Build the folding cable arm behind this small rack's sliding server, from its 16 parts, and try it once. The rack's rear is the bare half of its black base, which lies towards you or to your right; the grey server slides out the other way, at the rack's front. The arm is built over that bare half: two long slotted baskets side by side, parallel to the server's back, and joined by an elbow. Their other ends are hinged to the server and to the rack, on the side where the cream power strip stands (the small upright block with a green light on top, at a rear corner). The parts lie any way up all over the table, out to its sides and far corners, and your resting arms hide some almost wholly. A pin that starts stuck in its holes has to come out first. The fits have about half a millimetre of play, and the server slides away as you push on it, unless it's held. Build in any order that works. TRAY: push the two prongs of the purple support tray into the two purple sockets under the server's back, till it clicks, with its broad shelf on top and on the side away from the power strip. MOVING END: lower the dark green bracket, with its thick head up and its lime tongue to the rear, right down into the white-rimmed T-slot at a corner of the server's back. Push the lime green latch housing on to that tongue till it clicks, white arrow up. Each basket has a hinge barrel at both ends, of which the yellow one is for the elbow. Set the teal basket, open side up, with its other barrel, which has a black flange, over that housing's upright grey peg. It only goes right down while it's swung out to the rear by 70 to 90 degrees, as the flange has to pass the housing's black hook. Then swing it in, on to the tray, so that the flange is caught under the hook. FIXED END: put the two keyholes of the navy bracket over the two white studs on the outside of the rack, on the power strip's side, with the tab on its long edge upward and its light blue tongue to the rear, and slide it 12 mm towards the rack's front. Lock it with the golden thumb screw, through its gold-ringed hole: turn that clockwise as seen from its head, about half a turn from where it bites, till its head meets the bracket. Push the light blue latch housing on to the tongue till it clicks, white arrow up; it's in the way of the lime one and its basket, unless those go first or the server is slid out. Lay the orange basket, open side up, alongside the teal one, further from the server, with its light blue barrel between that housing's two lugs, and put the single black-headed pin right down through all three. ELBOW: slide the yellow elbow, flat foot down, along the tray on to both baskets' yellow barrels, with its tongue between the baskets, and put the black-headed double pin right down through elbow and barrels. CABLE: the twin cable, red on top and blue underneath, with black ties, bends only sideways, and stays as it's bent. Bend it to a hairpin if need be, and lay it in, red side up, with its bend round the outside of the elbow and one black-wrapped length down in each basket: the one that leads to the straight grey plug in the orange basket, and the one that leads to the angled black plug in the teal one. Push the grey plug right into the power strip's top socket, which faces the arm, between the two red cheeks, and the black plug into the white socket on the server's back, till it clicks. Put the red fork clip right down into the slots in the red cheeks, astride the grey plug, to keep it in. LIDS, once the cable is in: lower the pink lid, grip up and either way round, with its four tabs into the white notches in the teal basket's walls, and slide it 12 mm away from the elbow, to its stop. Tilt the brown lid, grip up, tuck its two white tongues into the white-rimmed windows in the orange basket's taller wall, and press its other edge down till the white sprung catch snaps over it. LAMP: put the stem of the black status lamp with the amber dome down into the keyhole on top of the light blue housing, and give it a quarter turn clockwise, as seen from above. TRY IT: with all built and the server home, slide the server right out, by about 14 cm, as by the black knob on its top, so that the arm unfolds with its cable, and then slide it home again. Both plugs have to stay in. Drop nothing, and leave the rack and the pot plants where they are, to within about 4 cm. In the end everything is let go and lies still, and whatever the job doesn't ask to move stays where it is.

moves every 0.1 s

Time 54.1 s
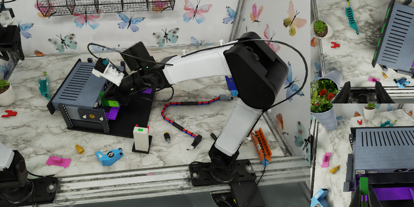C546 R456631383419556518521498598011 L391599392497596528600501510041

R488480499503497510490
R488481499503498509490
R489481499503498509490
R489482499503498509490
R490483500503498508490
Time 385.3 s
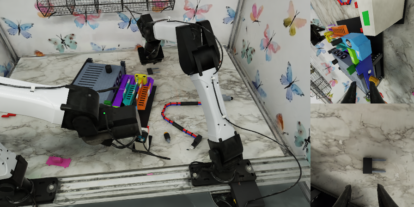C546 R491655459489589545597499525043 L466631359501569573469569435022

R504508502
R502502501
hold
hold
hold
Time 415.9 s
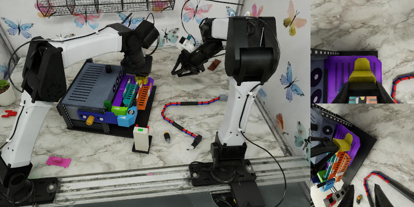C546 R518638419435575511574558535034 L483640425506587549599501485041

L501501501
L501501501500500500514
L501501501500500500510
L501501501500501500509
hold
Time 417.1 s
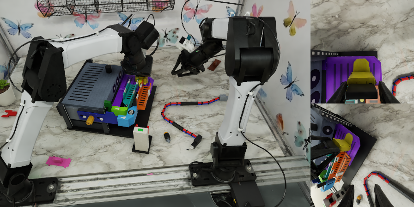C546 R518638419435575511574558535034 L484641425507587549599501484051

L499498500
hold
hold
R509505501504496496500 L498489494
R517510503509491491500 L498479489
R525514505512487487500 L497469484
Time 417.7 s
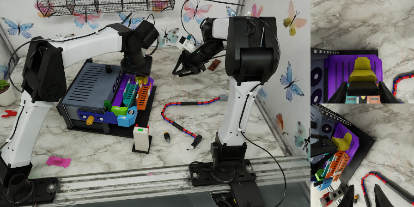C546 R520638420437577512573554541034 L483640424506588548599502484051

R530518506514485483500 L498461481
R532520505513483482500 L498464484502499498500
R533521505512482481500 L500467487503499497500
R534521504511481481500 L501472491504499497500
R534519503511480480500 L501477494504499497500
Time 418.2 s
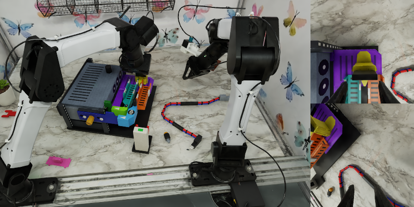C546 R531644421449585514572533562034 L482636422505589546599503484051

R535517503510479480500 L501478495504499497500
R535516503509478480500 L502479495504499497500
R536516502507478480500 L501481495503499497500
R536515501506478481500 L501488497
R537513500505477481500 L499497499
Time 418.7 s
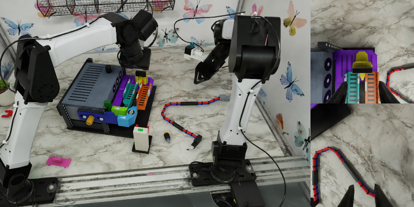C546 R542649421464592513558512580034 L482629420508586550599500484051

R537512499504477481500 L499504500
R537512498503476481500 L499506500
R537511496502476481500 L500505500
R537511495500475482500 L500505500
R537510495499475482500 L500505500
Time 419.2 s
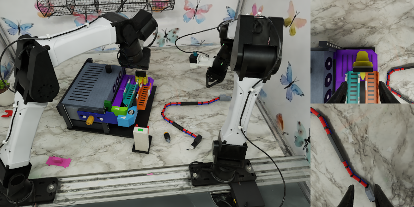C546 R554652420479597510535498594034 L482629420507587550599500485051

R527508496498482487500 L500505500
R525506495497483488500 L500505500
R524505495496484488500 L500505500
R524505495496485488500 L500505501
R519505495496489491500 L500505500
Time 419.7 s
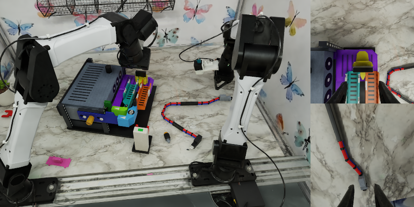C546 R562653419489599507515494599034 L482629420507587550599500485051

R517504494496490492500 L500504500
R516504494496491493500 L500504500
R516504494495492493500 L500504501
R516504494495492493500 L500503501
R515504494495492493500 L500503501
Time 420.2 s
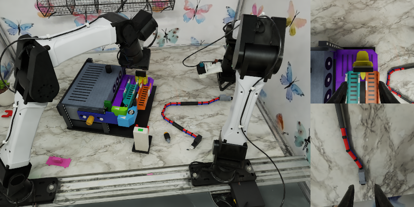C546 R566654418494600505505495600034 L482630420507587549599501485051

R515504495495492493500 L500503501
R512503495496494494500 L501503501
R510503496496496495500 L501502500
R507503496496498496500
R507503497496499497500
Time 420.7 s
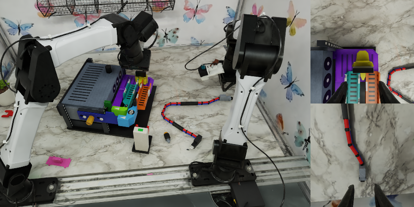C546 R568654418497600504499496600034 L482631420506587549599501485051

R506503497496500497500
R506503497496500498500
R505502497497500498500
R503500497
R501499498
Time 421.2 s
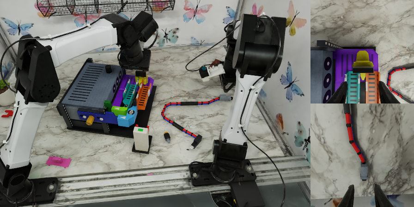C546 R570655417500600501499499600034 L482631420506587549599501485051

hold
hold
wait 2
R499511501
R500521502500498500500
R500522502
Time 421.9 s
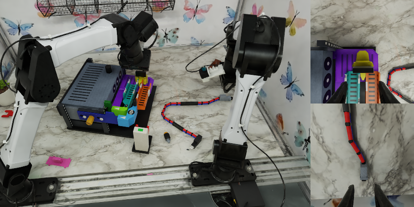C546 R570657417500600501498499600034 L482631420506587549599501485051

R500525500
R500523501
R500519501
R500519501
R500517500
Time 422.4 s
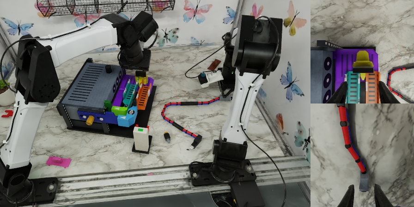C546 R570663418500600500497500600034 L482631420506587549599501485051

R500516500
R500514499
R500514499501499500493
R499514499501499500493
R499515498
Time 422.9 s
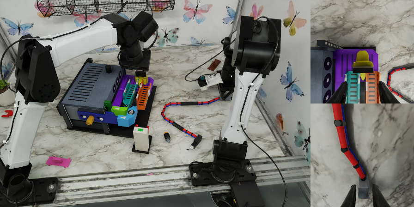C546 R570667418500600501497499600028 L482631420506587549599501485051

R499513499
R499510498
R499507498
R499506498
R499506497
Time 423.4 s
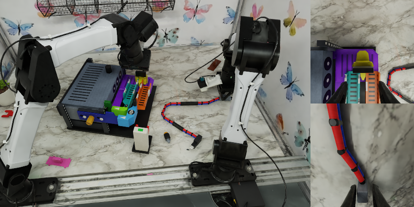C546 R570668418500600502497498600028 L482631420506587549599501485051

R499506497
R499505497
R499503499
hold
hold
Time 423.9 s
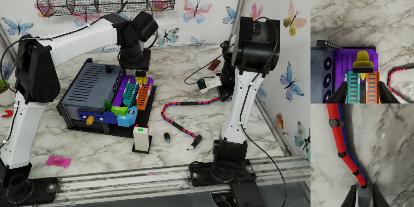C546 R570670418500600502496498600028 L482631420506587549599501485051

hold
hold
hold
R500500499499500500472
R500500499499500500472
R500500499500501500487
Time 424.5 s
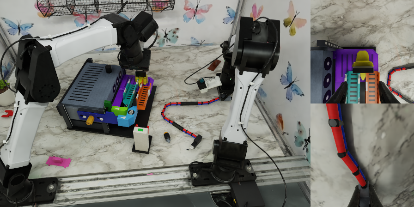C546 R570670418500600502496499600014 L482631420506587549599501485051

R500500499500501500487
R500500499500501500487
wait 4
R500489499 L485490496497507502500
R500477499 L471481492494514504500
R496461498 L459472485492521504500
R493445498 L447466481491524504500
R491436500 L449468476491525504500
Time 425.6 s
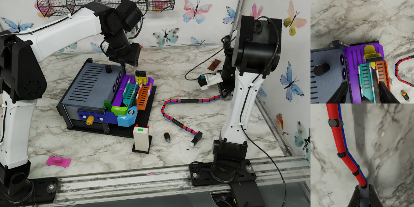C546 R569662417500600500497500600014 L472622419513589543595501469051

R488435498 L457475472491526504500
R487447494 L468487471491523504500
R486451489499499501490 L470492469491523503500
R484451486 L468491468491523502500
R485452487 L470488470492521501500
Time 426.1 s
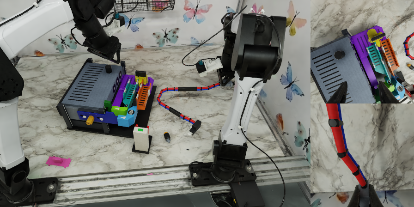C546 R565646415500600500496500600014 L459613411521592533584500446051

R482456484501497500490 L470483468494521499500
R480463479501496500490 L471483464495522498500
R480470478500496500490 L474486464495521498500
R479475475501495500490 L476486461496522496500
R478481471500495500490 L479486459497523495500
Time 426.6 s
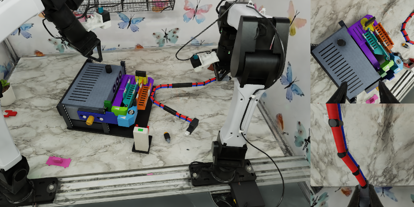C546 R558636409500600501491499600014 L449604402530592526570497428051

R481486473500495500490 L484490462497520495500
R477485474501494500490 L489489459498522494500
R473484474501492500490 L494489455499524493500
R479486480501494500490 L496495463497519494500
R475485484501493500490 L503496461498520493500
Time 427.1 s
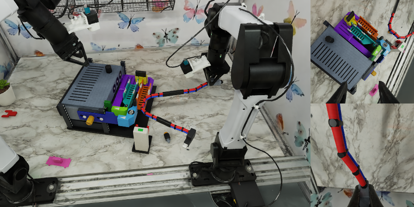C546 R548633401500600500480500598014 L445598389542589519550495414051

R470485487501493500490 L510498458498522492500
R464485492501491500490 L519503454498524492500
R463483497502491501490 L526502453499525492500
R473482502503494501490 L527502460499521492500
R475483508502496501490 L527504463499519492493
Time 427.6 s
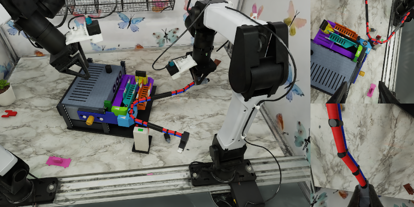C546 R535630399500600500468500595014 L452598375551586508527493404049

R475486511501496501490 L527507464499518492493
R474488513501495500490 L528507463500518492500
R474487514501495501490 L533502466500517491500
R474487514501494501490 L537497471500516491500
R475486514501494501490 L539495475499515491500
